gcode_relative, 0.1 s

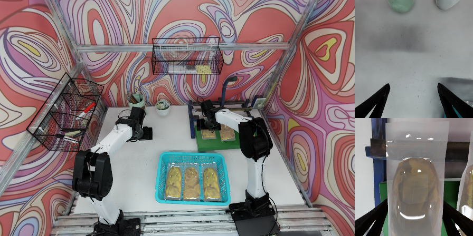R 459 -203 63, 37 -4 -93, -11 -99 -1, 92. L 406 187 127, 42 -2 -91, -6 -100 0, 92. Camera -142 52 880, 65 -8 -75, -13 -99 -1

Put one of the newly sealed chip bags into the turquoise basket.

T1 G91 G1 X0.2 Y0.2 Z0.6 A0.0 B0.0 C0.0 S92.2
T2 G91 G1 X0.0 Y0.0 Z0.0 A0.0 B0.0 C0.0 S92.2
